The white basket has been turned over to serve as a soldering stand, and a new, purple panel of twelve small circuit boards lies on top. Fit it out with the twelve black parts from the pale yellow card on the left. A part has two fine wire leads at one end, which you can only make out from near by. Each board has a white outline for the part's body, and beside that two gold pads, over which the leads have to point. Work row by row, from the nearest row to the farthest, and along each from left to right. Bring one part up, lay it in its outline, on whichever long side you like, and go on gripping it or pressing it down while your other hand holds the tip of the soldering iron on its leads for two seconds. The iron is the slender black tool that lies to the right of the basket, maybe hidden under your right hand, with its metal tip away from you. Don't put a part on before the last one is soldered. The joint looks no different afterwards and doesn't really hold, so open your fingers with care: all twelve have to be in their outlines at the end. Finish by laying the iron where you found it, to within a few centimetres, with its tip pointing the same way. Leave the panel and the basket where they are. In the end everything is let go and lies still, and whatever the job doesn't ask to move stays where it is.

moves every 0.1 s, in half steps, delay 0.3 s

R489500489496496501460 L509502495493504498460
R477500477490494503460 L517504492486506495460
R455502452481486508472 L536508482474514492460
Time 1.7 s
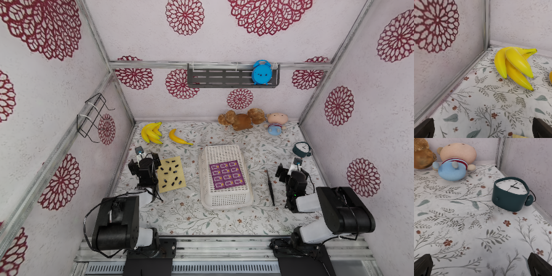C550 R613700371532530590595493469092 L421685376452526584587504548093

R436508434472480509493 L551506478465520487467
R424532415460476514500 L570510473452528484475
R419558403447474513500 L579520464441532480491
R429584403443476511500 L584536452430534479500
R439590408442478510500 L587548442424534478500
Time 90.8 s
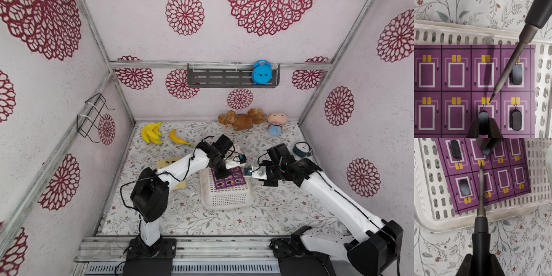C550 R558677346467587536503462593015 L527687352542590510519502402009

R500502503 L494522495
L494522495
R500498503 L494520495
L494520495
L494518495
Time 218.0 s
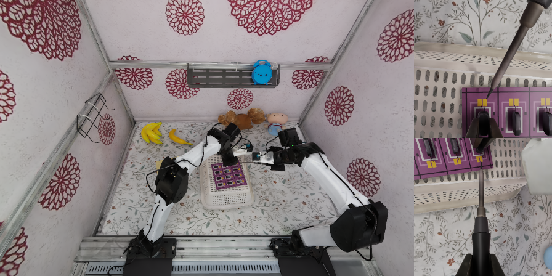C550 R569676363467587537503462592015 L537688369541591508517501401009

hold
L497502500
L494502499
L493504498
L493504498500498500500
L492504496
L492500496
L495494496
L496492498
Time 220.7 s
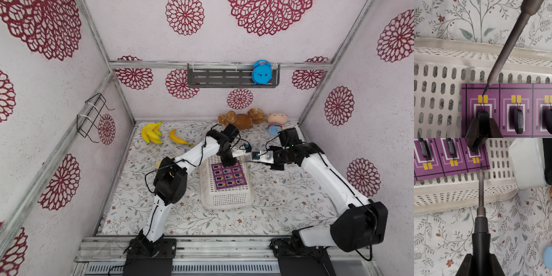C550 R568675364467586539505461592015 L535690369541591508518501402009

R502524496495502496490 L504502502
R502524493495502496490 L504502502
R502524493495502496490 L504502502
R504524492494500495490
R502522493495500494490
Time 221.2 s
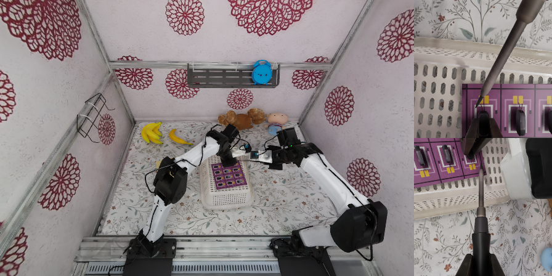C550 R567675365466585540505460591015 L535690369541591508518501402009

R502518493496500495490
R504512495
R503506498
hold
hold
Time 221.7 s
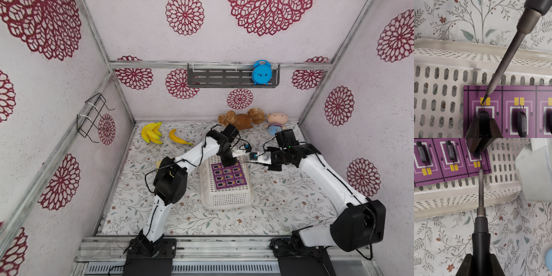C550 R567678364467587538505462592015 L536690369541591509518502402009

hold
R498498501
R497498500
L500504497
R494498499 L500504497
R496500498
R497500500
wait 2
L499502498
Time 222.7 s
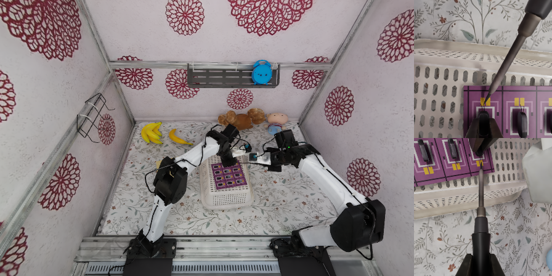C550 R567678364468587538505462592015 L536690369541591509518502402009

L499500498
hold
hold
hold
hold
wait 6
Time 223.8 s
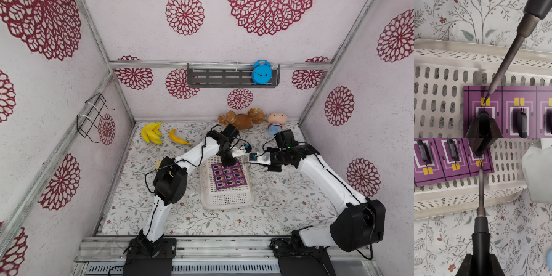C550 R567678364468587538505462592015 L536690369542591509518502402009

hold
hold
hold
hold
hold
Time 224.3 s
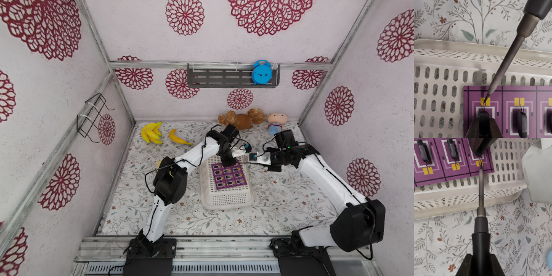C550 R567678364468587538505462592015 L536690369542591509518502402009

hold
hold
R501496502 L501496502500498500513
R504492502 L501492502500498500513
R507488499 L501488502500498500509
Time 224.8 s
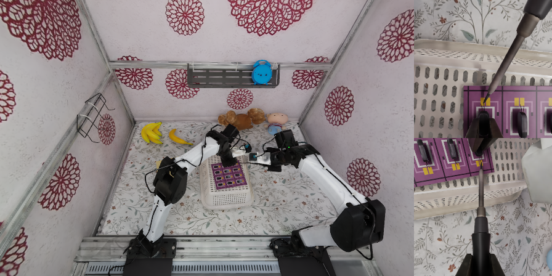C550 R567678364468587538505462592015 L536690369542591509518502402009

R510482500 L504484505
R520472497 L506478508
R528464496 L507476509
R539458492502508506490 L503466508
R542456485503518513490 L501456504
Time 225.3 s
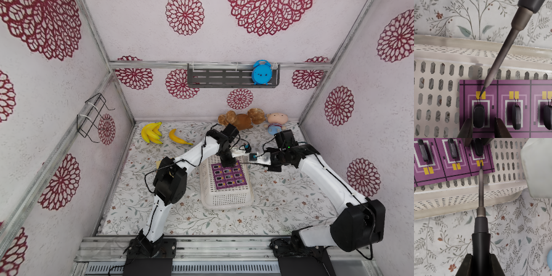C550 R567678364468587537505462593015 L535689368540591507518500402021

R540462474503530520490 L484450492
R540474466504540528490 L468448479
R538500458500550533490 L449452464
R535512460503558536490 L438446457
R528520468505562539490 L435450459505500494500
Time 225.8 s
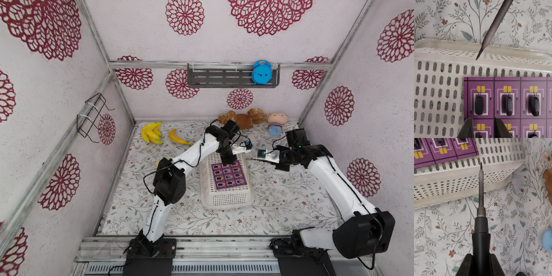C550 R576672361470584545520460589015 L534683366540592507518500402021

R523522474508564539490 L440458463505500494500
R522528486510568538490 L449470467504502495500
R522532496511570537490 L457478470
R521538504511572537490 L466482476
R519538511513572536490 L470484478
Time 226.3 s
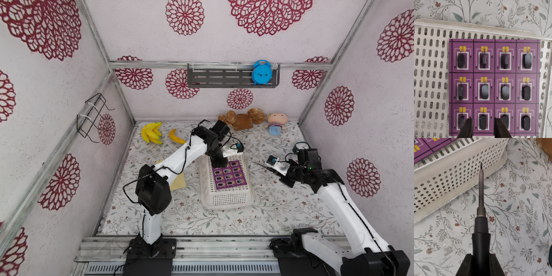C550 R582680350472578556558468575015 L521674357539592508518500402021

R514536517514574537490 L479484486504500495500
R514534522515576536490 L484488489504500495500
R514532525517576535490 L492490496504500495500
R517528528520576535490 L497494500
R518526529520572532490 L500494503
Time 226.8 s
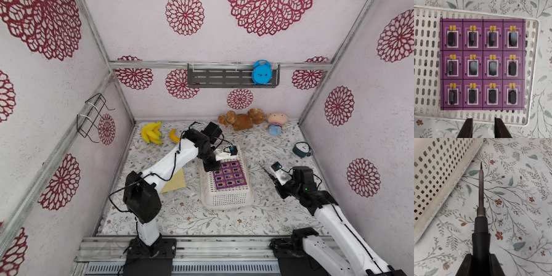C550 R584692346482574564586480548015 L515672352539592507518500402021

R516522531522570531490 L501494504
R516528531518552524490 L501494504502500493500
R513536530518538516490 L501494504502500493500
R512536526517524509490 L501494504
R508526527518516506490 L504492505
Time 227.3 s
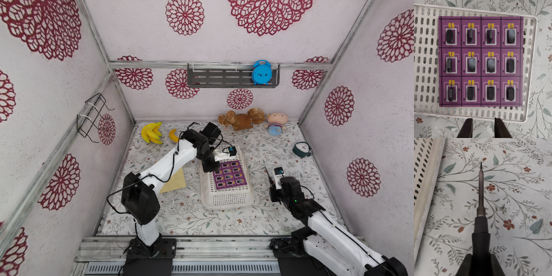C550 R584705346496570571599496509015 L514672352539592507517500402021

R502506529519508505490 L506494505
R499490534522506506490 L505498504
R498482530519506505490
R501480524515506503490
R503480520513506500490
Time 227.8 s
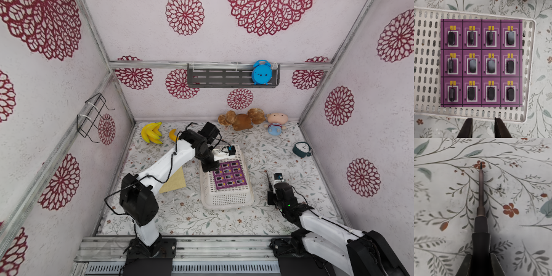C550 R586716346501570571600498501015 L514671352542590508517501402021

R504482518510504500490
R504486515509504498490
R504488512507504499490
R503490510506504498490
R503492508
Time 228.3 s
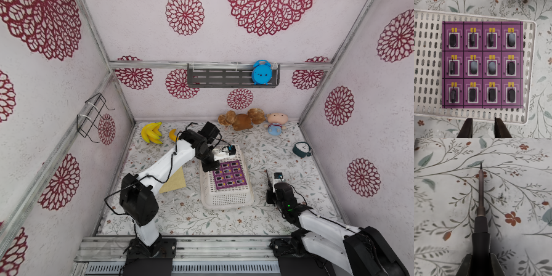C550 R586715348500568574600499500015 L514671352542590509517501402021

R502494506
R500496503
R500496503
R498496501
R498498501
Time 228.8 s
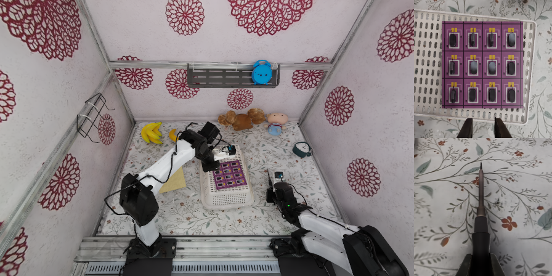C550 R586714349502566575600498498015 L514671352542590509517501402021

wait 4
R498496501
hold
R498504501
R500512500
R499514498
R499516498
R500516497
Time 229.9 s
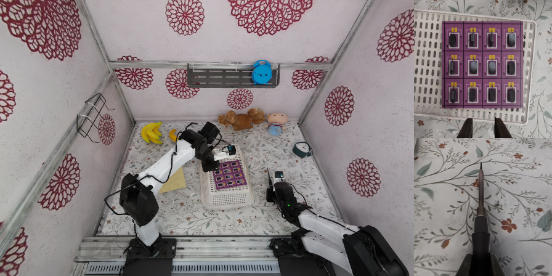C550 R586714349502565576600499498015 L514671352542590509517501402021

R502518496
R504520492
R505518491
R505516491
R505516491
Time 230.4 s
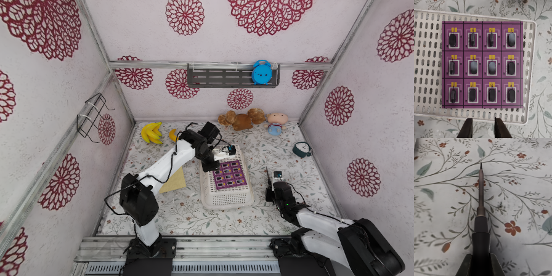C550 R586715350502565576600499498015 L514671352542590509517501402021

R504516489
R506516488
R506516488
R504514489
R502508493
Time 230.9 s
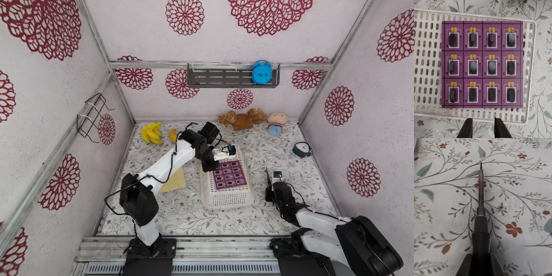C550 R586716351502564576600499498015 L514671352542590508517501402021

hold
hold
R502502499500500500531
R502500499500500500531
R502500499498500501525
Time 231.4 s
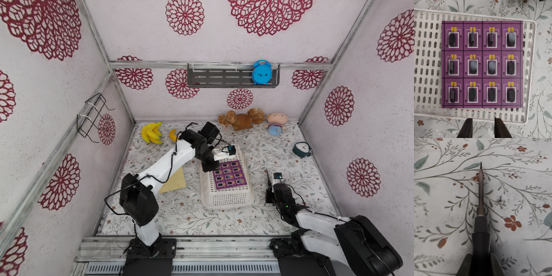C550 R586717349502565576600499498015 L514671352542590508517501402021

hold
R502496499
R499490498
R498480497
R498470497
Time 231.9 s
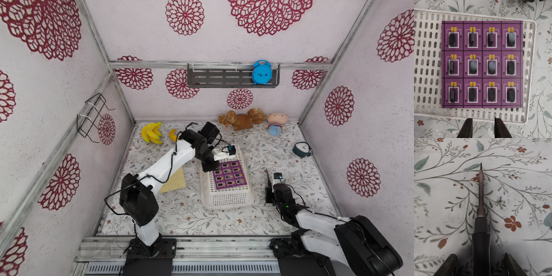C550 R586717349502565576600499498045 L514671352542590508517501402021

R499456496
R500448490
R502452476493500498500
R503458465490500497500
R505470461488500494500
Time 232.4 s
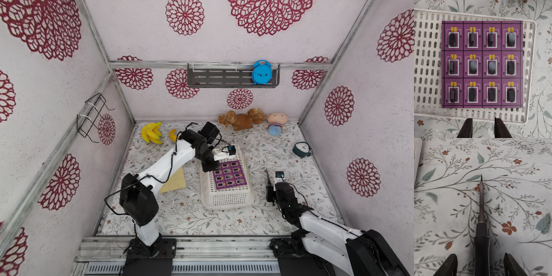C550 R586709350501562578600501498045 L514671352542590508517501402021

R507476464487500493500
R508486471487502493500
R507488477489502496500
R508494484492502496500
R507494489495502496500
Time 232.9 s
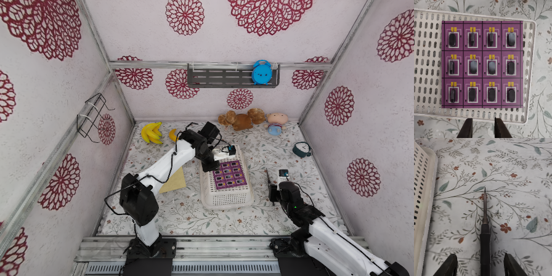C550 R585700345499561579600501500045 L514671352542590508517501402021

R504492495
R502490499
R500488500
R500488503
R500488503
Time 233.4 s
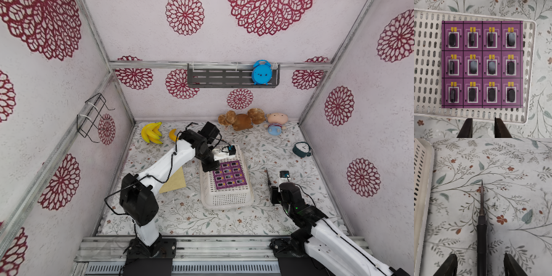C550 R586701343501564577600500499045 L514671352542590508517501402021

R501494502
hold
hold
hold
hold
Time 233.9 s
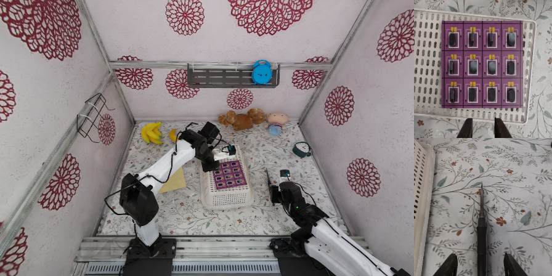C550 R586699343501564577600500499045 L514671352542590508517501402021

hold
hold
hold
hold
hold
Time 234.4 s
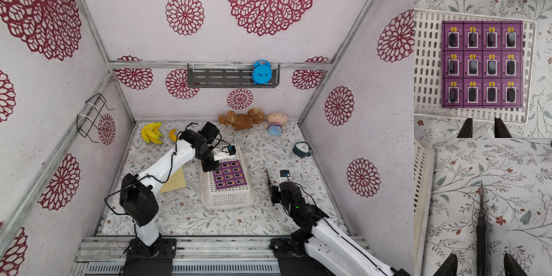C550 R586699343501564577600499499045 L514671352542590508517501402021

hold
hold
hold
hold
hold
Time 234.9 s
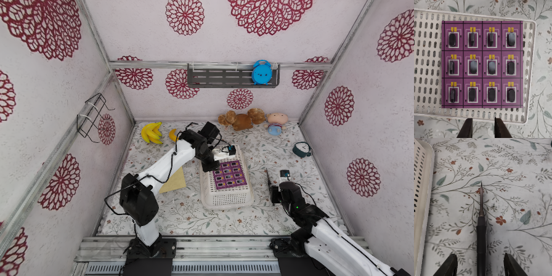C550 R586699343501564577600499499045 L514671352542590508517501402021

hold
hold
hold
hold
hold
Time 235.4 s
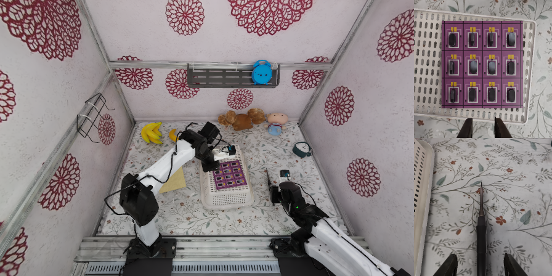C550 R586699343501564576600499499045 L514671352542590508517501402021

done
